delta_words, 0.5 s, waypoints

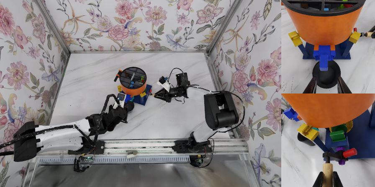R 101 806 451, -87 48 9, 28 34 90, 14. L -89 760 363, 30 50 81, 94 0 -35, 31. Camera 903, 0 87 50, 100 0 0

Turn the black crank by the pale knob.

R right 1 away 1 tipnear 1 tipleft 1 close 14 L right 0 tipaway 0 close 1
